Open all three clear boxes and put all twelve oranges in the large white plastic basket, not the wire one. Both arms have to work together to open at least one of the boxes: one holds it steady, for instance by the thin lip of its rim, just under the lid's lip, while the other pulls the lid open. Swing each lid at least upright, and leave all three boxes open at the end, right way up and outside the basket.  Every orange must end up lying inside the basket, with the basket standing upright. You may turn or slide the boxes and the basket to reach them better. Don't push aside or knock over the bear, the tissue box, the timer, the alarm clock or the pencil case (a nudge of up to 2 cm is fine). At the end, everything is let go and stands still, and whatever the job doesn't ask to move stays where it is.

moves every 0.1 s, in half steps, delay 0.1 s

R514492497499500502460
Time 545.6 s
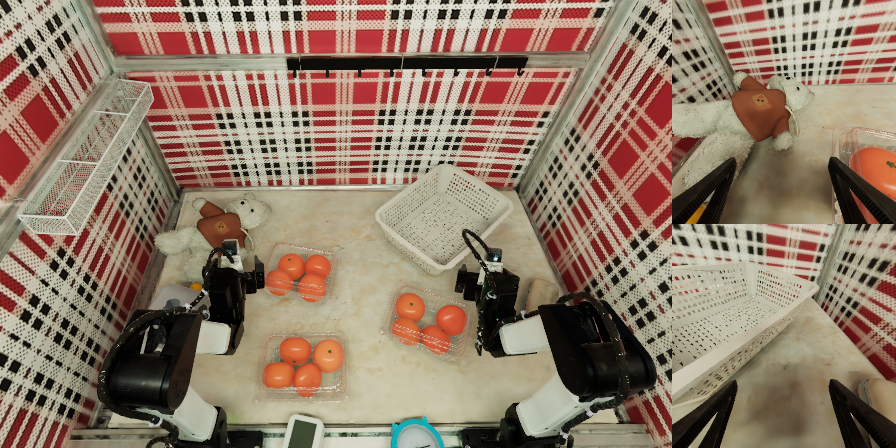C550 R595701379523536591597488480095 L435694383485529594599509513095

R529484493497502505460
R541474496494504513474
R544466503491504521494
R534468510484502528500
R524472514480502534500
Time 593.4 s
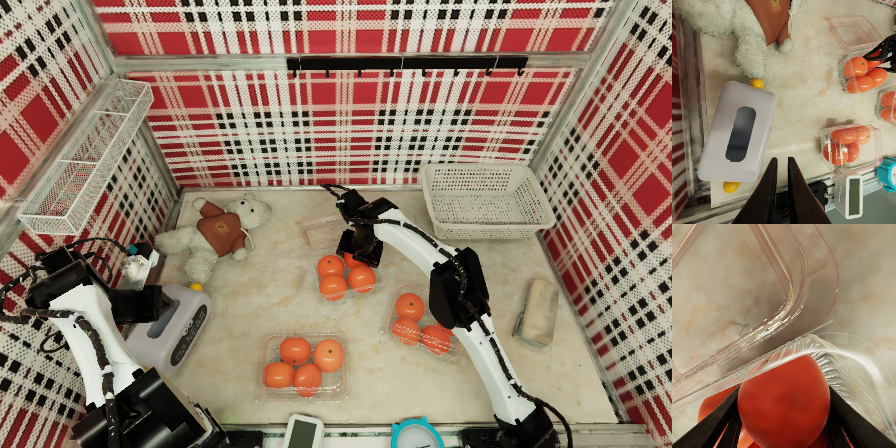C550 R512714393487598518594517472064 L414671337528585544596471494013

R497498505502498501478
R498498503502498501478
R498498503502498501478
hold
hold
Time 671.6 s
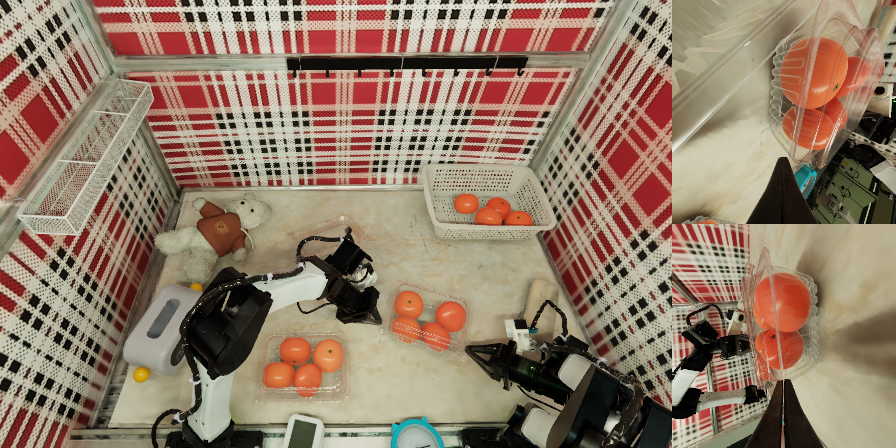C550 R572705327425539554532592478003 L527706343567573483571431487000

R496498499 L522500500
R496498499 L522500500
R496498499 L522500500
R496498499 L523500498
R496498499 L523500498
R496498499 L522500500
R496498499 L522500500
R496498499 L522500500
R496498499 L523502498
R496498499 L522504500
R496490499492500504498 L522506500
R494482501485500509498 L523508498
R496472502476500511498 L522510500
R496468502472500513498 L523510498
R496470499472500513498 L521510497
R496474499475502512498 L521512497
R496476499478502512498 L521512497
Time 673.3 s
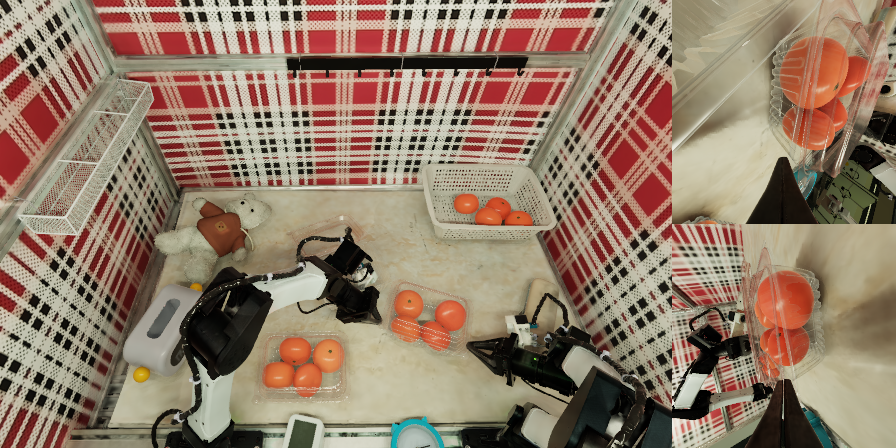C550 R572701328424542549529590468003 L527706343567573483572431487000

R497476501478500512498 L521512497
R497476501478500512498 L521514497
R497478501482500510498 L521514497
R496484499487502508498 L519514496
R495488497491502506498 L519514496
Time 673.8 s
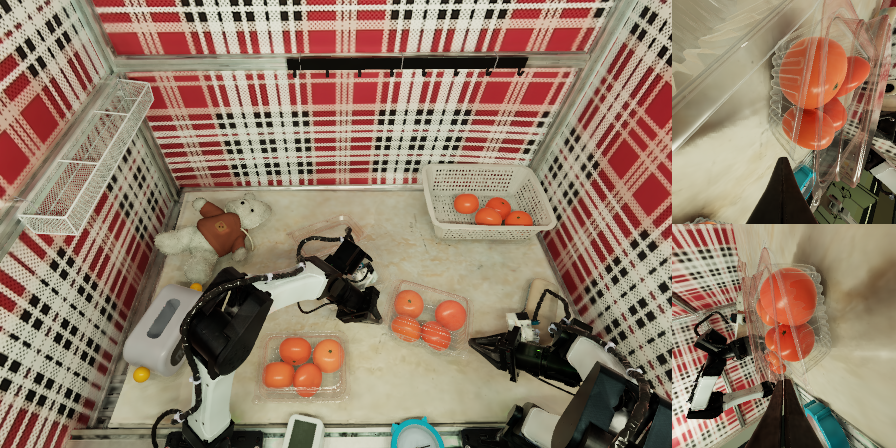C550 R573699328422544545526588460003 L527706343567573483571431486000

R495490497494500506498 L519514496
R495490497494500506498 L519514496
R495490497494500506498 L519514496
R495492497494500506498 L519514496
R495492497494500506498 L519514496
R495492497494500506498 L519514496
R500482500494500506498 L519506496
R503472502494500506498 L519500496
R503462507498502513514 L519500496
R501458510507504519512 L519500496
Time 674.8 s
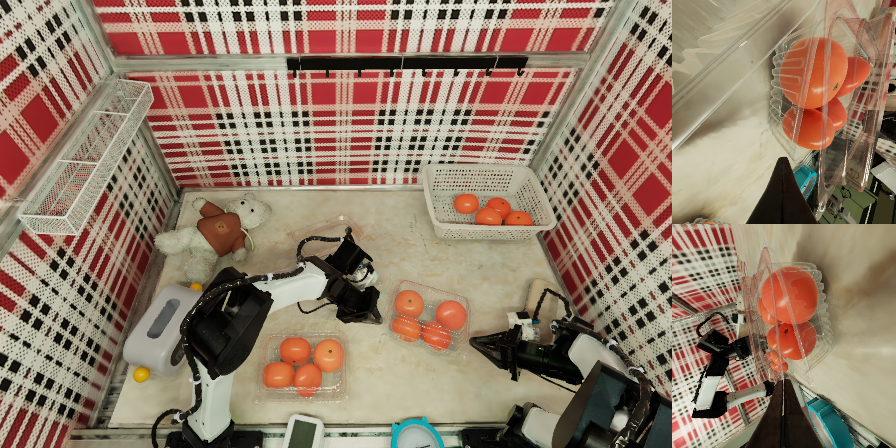C550 R573697328422543544525587458004 L527706343567572483571431486000

R502452516513508523525 L519500496
R504448519519508522516 L517496499
R507440526519508518527 L516494501
R506436530519508515519 L511496505
R502430537513506509528 L507498507
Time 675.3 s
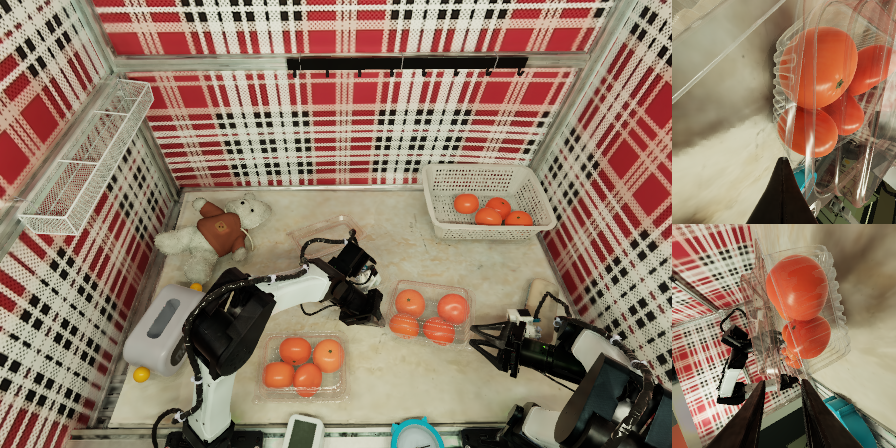C550 R571689330417529548511592462047 L529706342567572482571431485000

R497426541509506504519 L503498507
R495418552507504500528 L499500504
R499414564507506500519 L496498502
R506432557504506501510 L496498502
R518434564503508502511 L496498502
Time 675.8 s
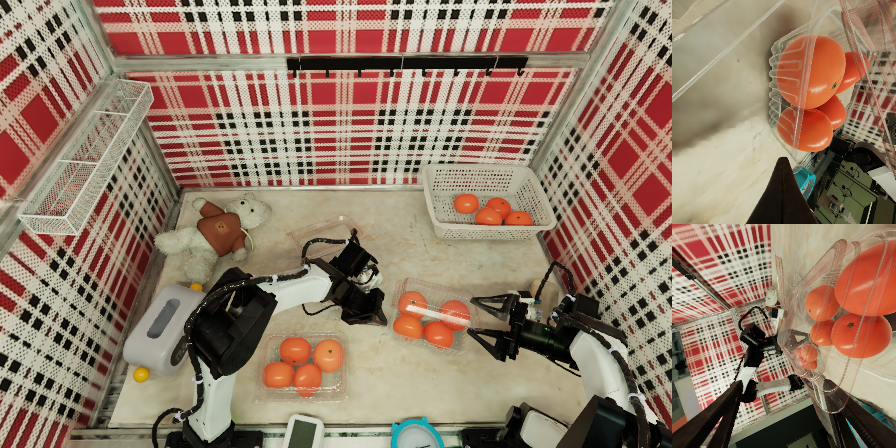C550 R568677336417526549509593465083 L530706342567572483570430485000

R528430571503506499511
R526438563507504497506
R532446571514504493500
R533456574517504492500
R529464569518502490500
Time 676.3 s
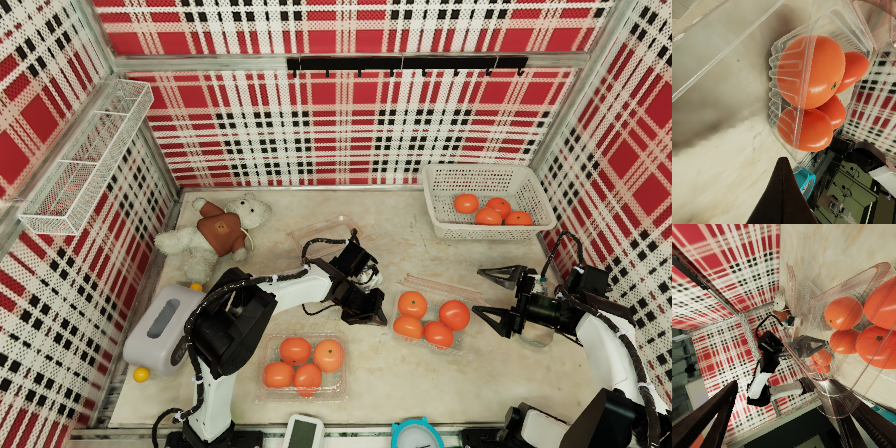C550 R571669345417525550506592462094 L530706342567572483570430485000

R534466580525502488500 L498500499
R536472586529502485500 L497498501
R534476575526504486500 L497500501
R535492578529504485500 L498498499
R535504581532504485500 L498498499
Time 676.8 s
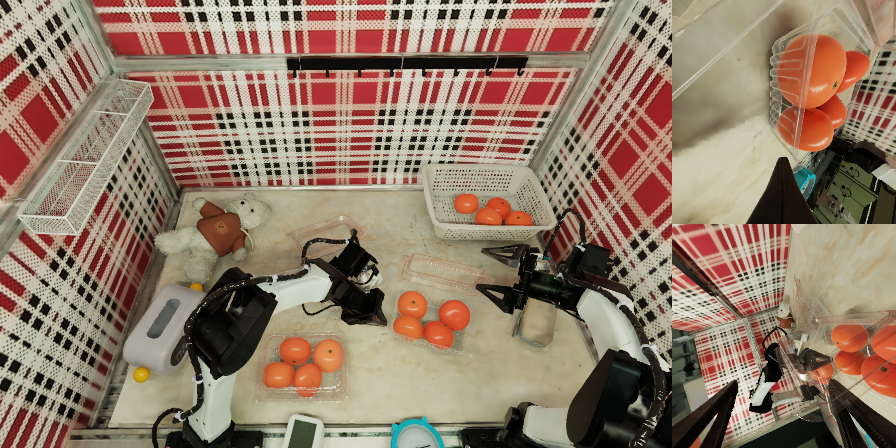C550 R576668358418524552508594468094 L530706342567572483571431486000

R531504573529502485500
R531510566529502485500 L497498501
R528512559532502485500
R526514558529502485500
R525518553525502488500
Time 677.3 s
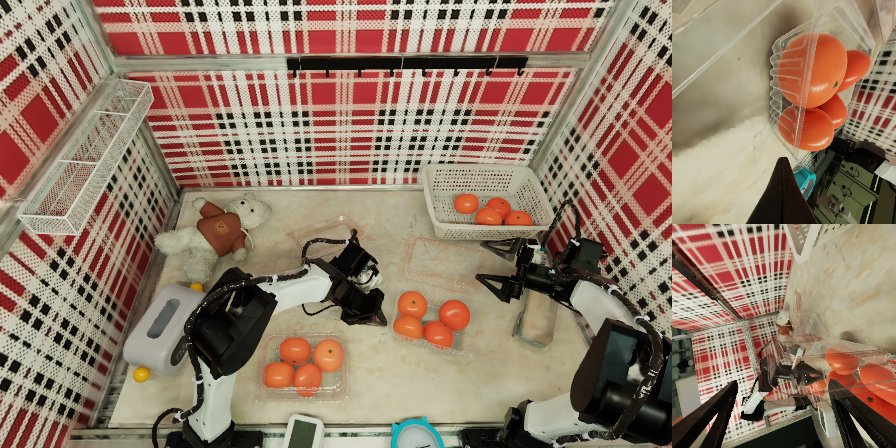C550 R579674367418523553510596474094 L530706342567572483571431485000

R521516548521502490500
R519514544518502490500
R517510540515502491500
R517506535514502493500
R517498533514504493500
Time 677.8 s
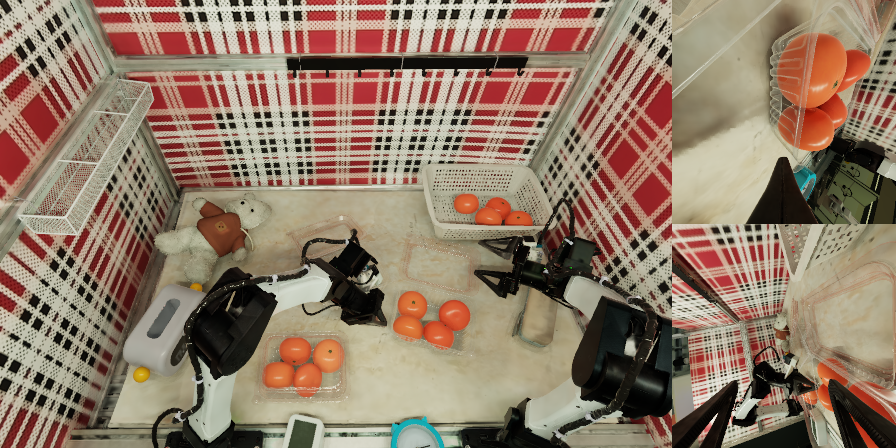C550 R581680372419522554512597478094 L530706342567572483571431485000

R518496531515504491500
R516494530515504491500
R516500530513502492500
R516504530512502493500
R515500529512502493500
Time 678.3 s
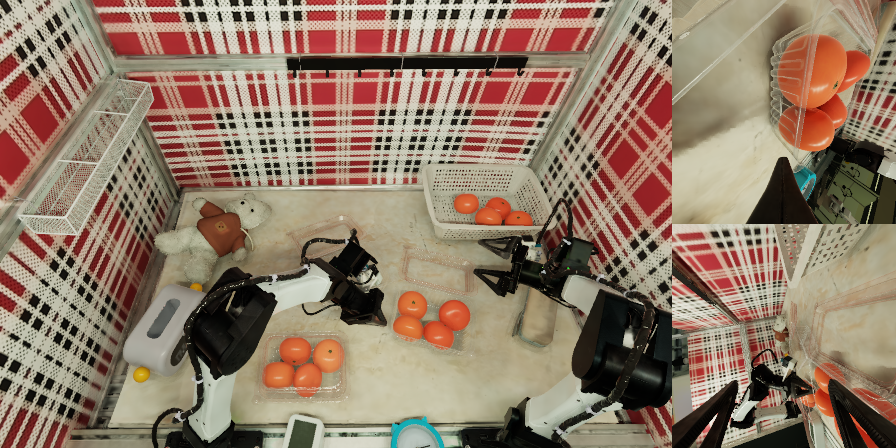C550 R582682374419522554511597478094 L529706342567572483571431485000

R516488527515502491500
R514482526517502489500
R513480523517502489500
R513480523515502491500
R513482523515502491500
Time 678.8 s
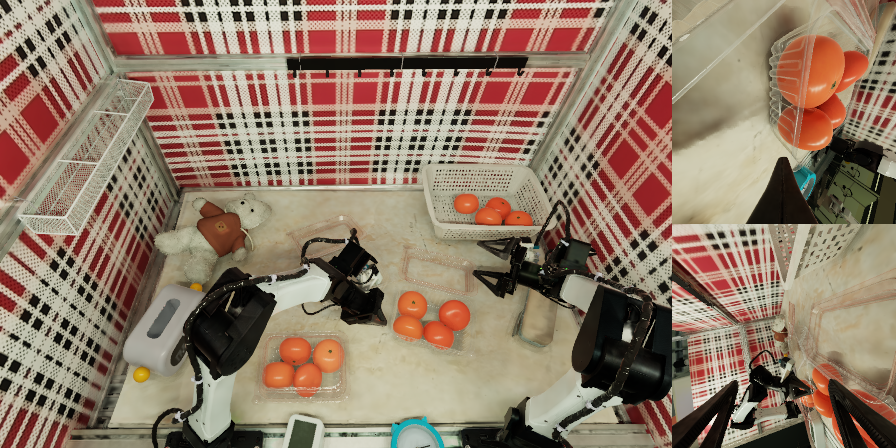C550 R583683375419522554511597478094 L529706342567572483570431485000

R512484522515502491500
R509492515510502492500
R506498509505502496500
R504502505
R503504502
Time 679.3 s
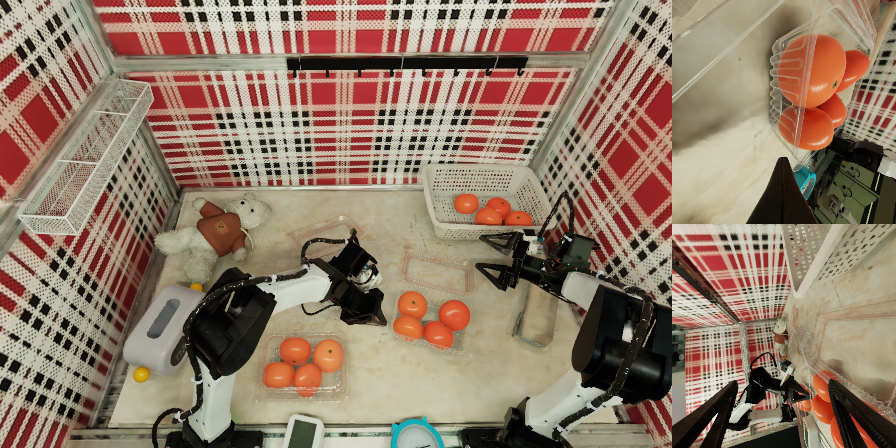C550 R584681377419521556515598485094 L529706342567572483571431485000

R503504499
R501504498
R501504498
hold
hold
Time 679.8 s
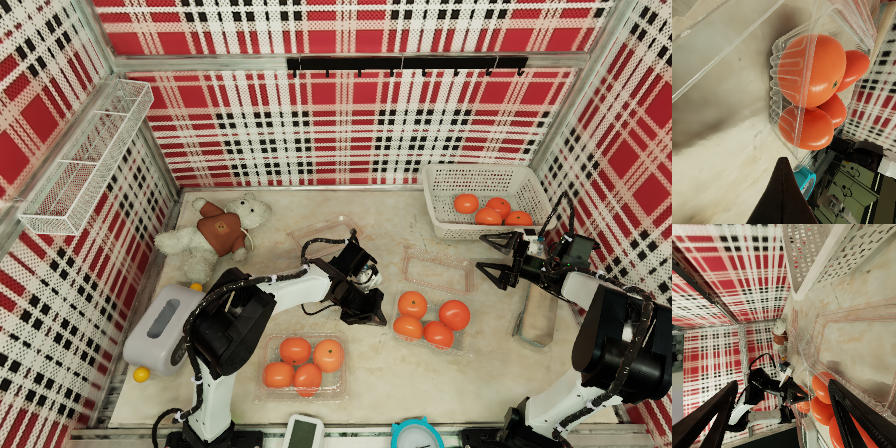C550 R584681378420521556515598485094 L529706342567572483571431485000

hold
R500496488496502499495 L487486506
R500490478495502497495 L472472510
R489490469489504491500 L453452512
R479488462486504481500 L443436513499502497500
R476488460487504477500 L444432509498504496500
R472500462482504473500 L437442497497506493500
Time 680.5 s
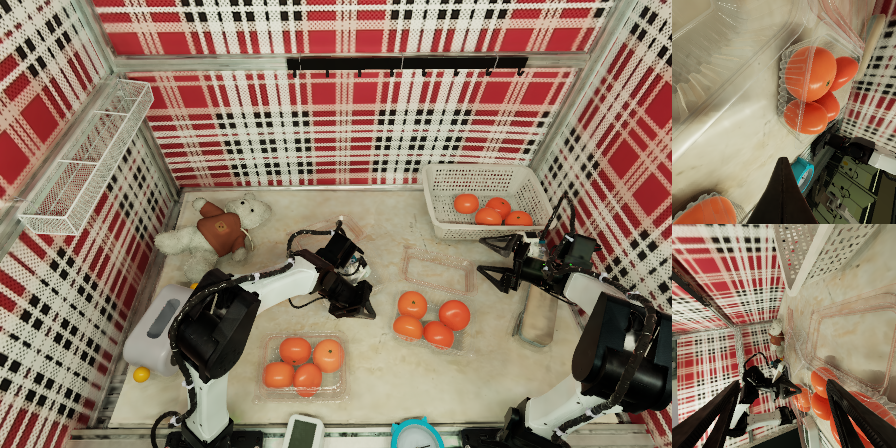C550 R583680374423530557521595478090 L520699345568572484571430487000

R471512464477504473500 L431454488496506492500
R473516465475504472500 L425464479494506491500
R477514466478504471500 L420476469493504493500
R480512465479504470500 L419484463491504492500
R482508466479504470500 L421484460491502492500
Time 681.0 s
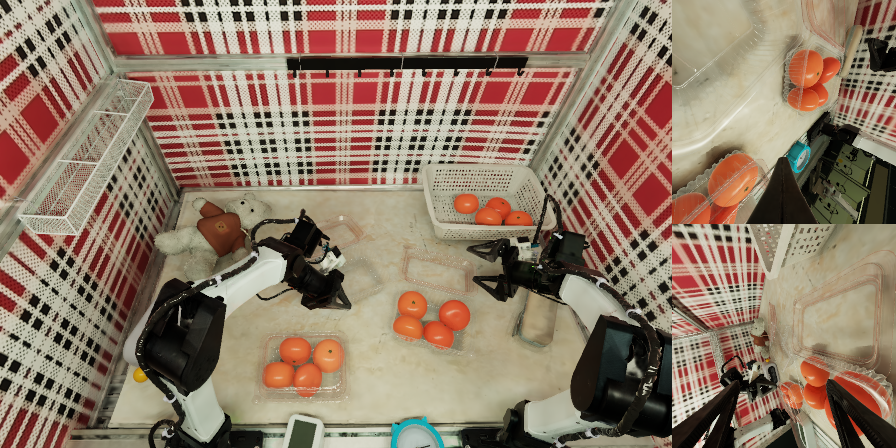C550 R577683368430549552535587465090 L504691344571568484567427489000

R481506463479504470500 L423482461494500491500
R482502462479504470500 L423482461494498491500
R482500462479504470500 L424482459496498492500
R483500460477506470500 L425484458494496494500
R484500456475506472500 L424486455496496495500
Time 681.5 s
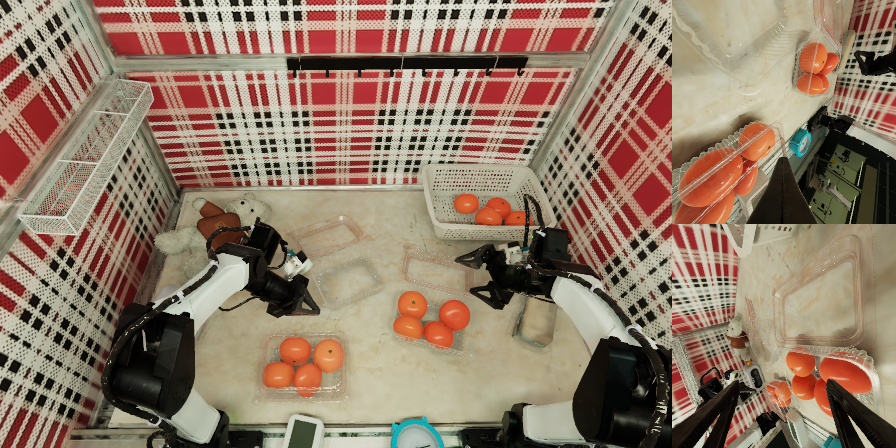C550 R572686362440567544550574455090 L487687340575565489565424493000

R485500454475506472500 L427488452495494497500
R488500453475506472500 L428490450495494497500
R488500453475506472500 L428492445496492499500
R490500453475506472500 L429494444496492499500
R490500453477506470500 L431496440494492501500
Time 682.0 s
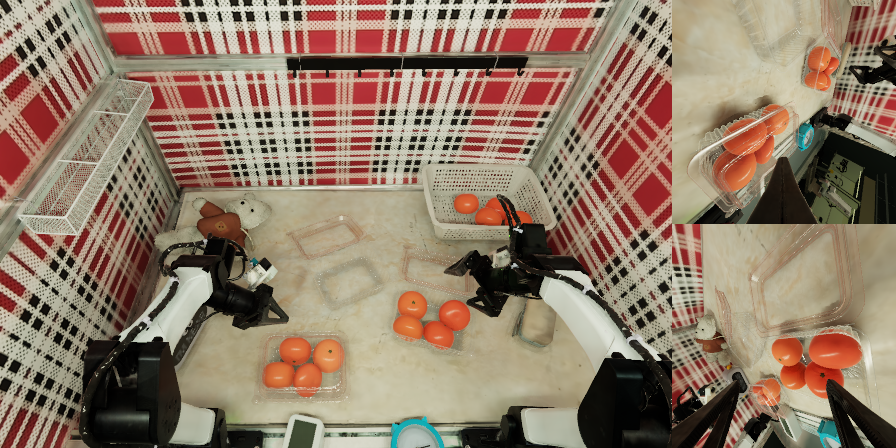C550 R568687356451581534560559446090 L471685334576565497565424498000

R494500455477508470500 L431500438495490504500
R495500456479508470500 L432502436493492507500
R496502452477508466500 L431502433493492510500
R495504449475508465500 L438502435492494512500
R500504457478508468500 L453504440489498509500
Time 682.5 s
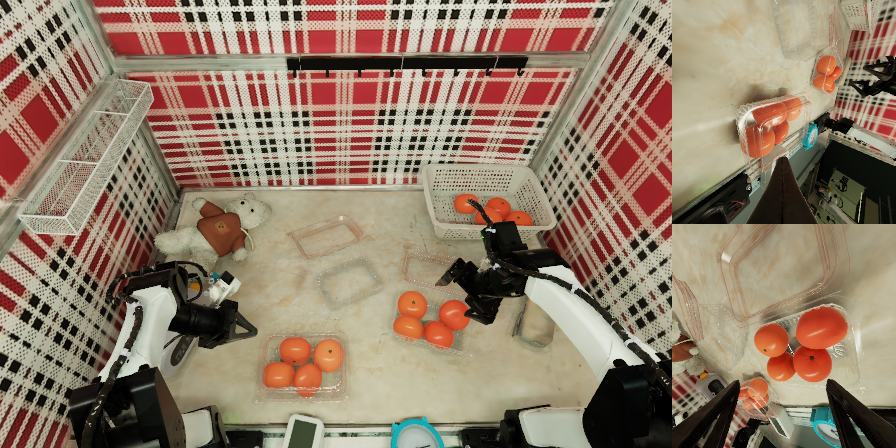C550 R563688348468592521570538440090 L454683326573568511568426505000

R503508456474510466500 L468504447487502508500
R505508453473510465500 L476502456487504506500
R503504456476508467500 L484502463488504504500
R507504457479508470500 L493500471489504502500
R511504462481508471500 L501500477490506501500
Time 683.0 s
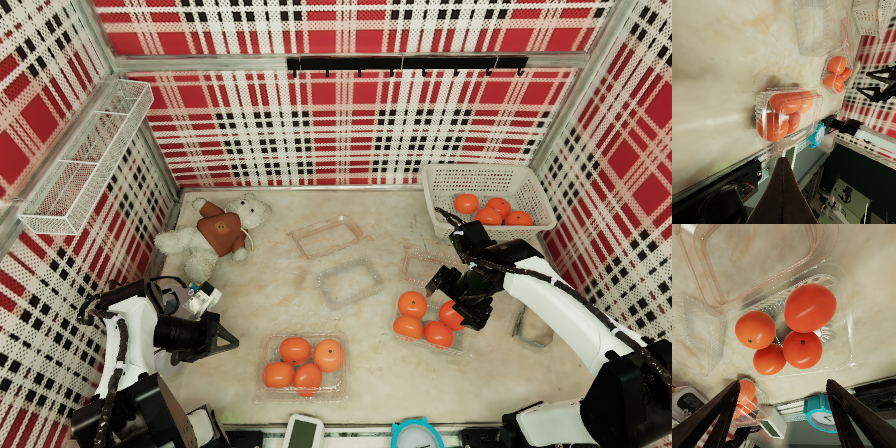C550 R560689343482598511575521437090 L449684321570571512571430507000

R511504464483508475500 L503500481489504498500
R513502470487506477500 L503500485489504498500
R513504473489506481500 L503500485489502498500
R513506477490506482500 L503502485489502498500
R513510480491504485500 L503502488489502498500
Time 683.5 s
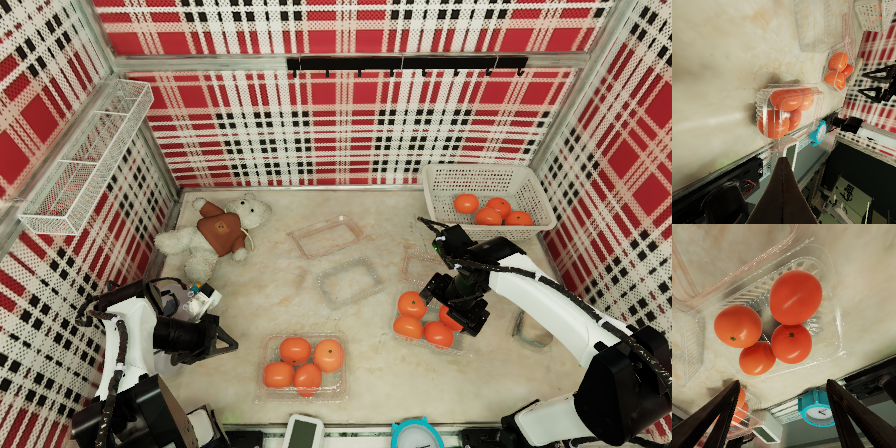C550 R559691338493600503575507435090 L449684320569571510571430507000

R512508482493504486500 L503502492492500497500
R514504483495502489500 L501502496
R514502483495502489500
R515502484494502491500
R515502484494502491500
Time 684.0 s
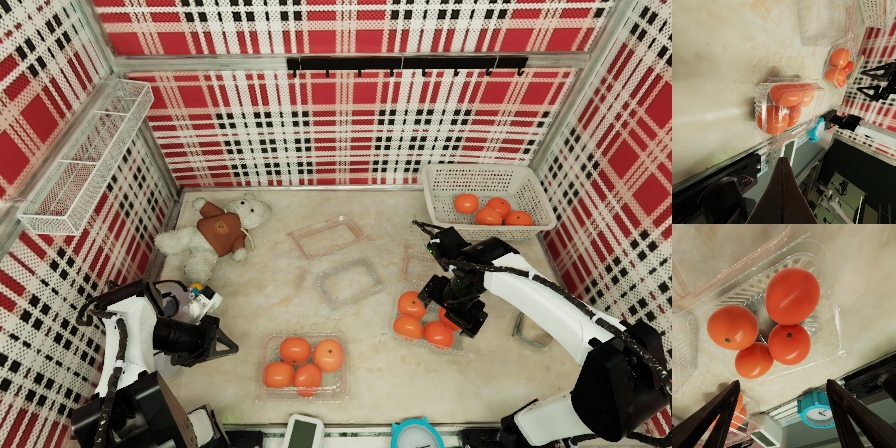C550 R559692338495600503575505434090 L449684319570571507570430509000

R514502483494502491500
R514502483494502491500
R513502484496502492500
R510502488496502495500
R506502492
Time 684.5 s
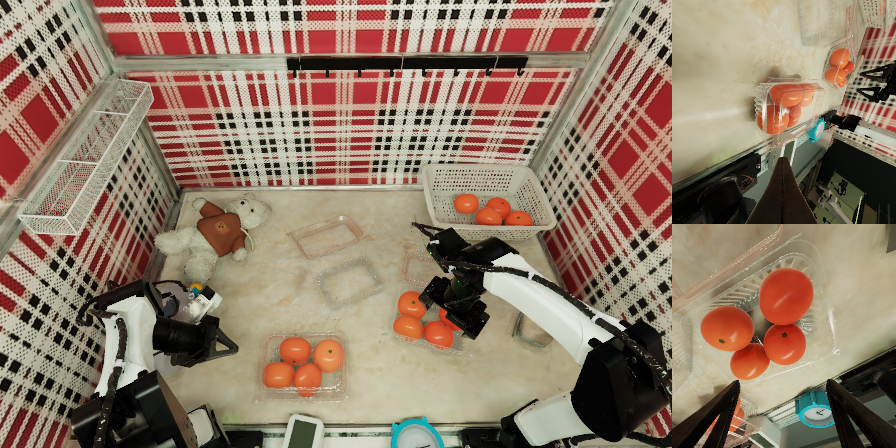C550 R560692337498600501575502433090 L449684319570571507570430509000

R503502495
R502502497
hold
hold
hold
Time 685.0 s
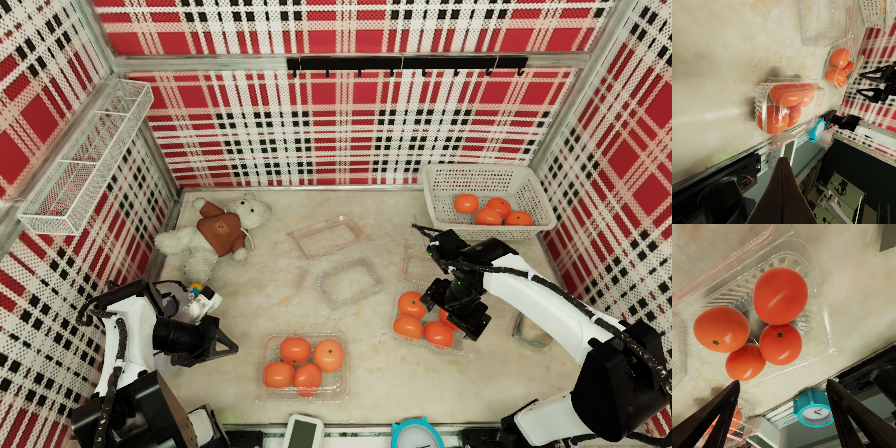C550 R561692336499600500574500433090 L449684319570571507570430509000

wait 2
R498514503
R497532505
R494556508
R491566518
R488552521
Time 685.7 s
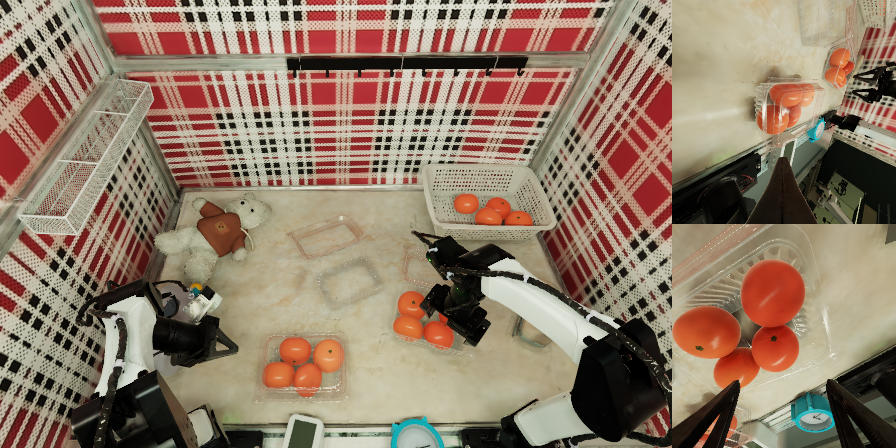C550 R562699334501600497574498433090 L449684319570571507570429509000

R486546524507498504500
R486540524509498504500
R488534521507500504500
R491532518
R491530518
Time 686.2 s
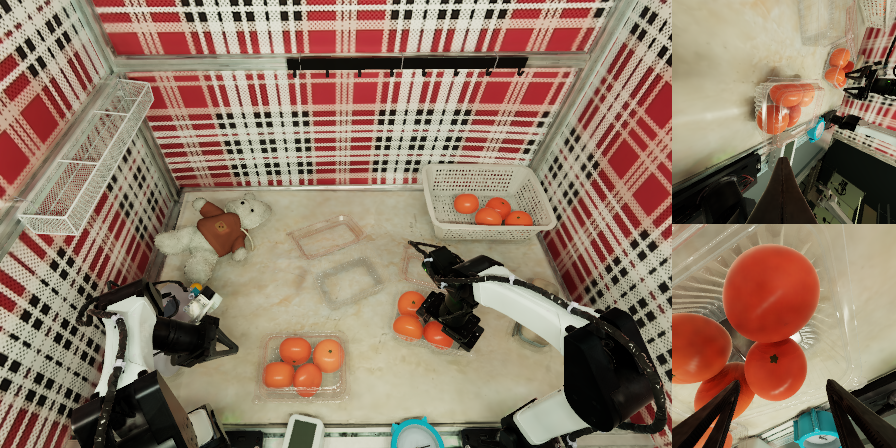C550 R561707336500600499574499433090 L449684319570571507570429509000

R490530515
R491528513
R492518512
R492518512
R493520510
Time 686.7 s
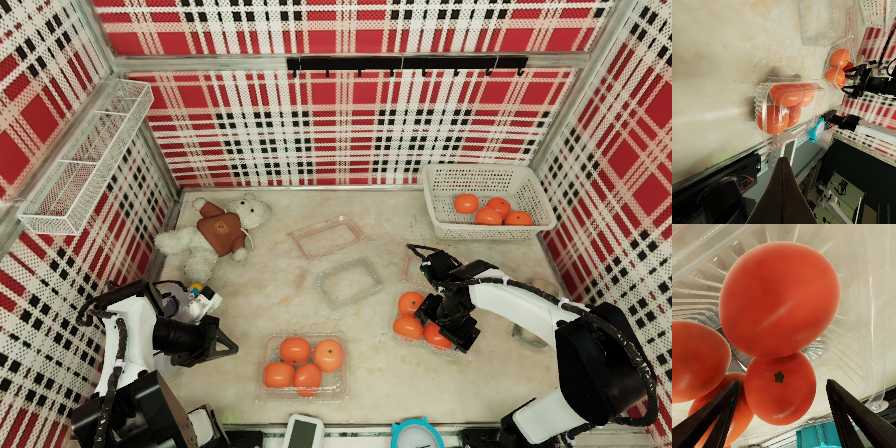C550 R561710336500600500574500433090 L449684319570571507570429509000

R493524507
R493522507
R493516507
R493510507
R493508507
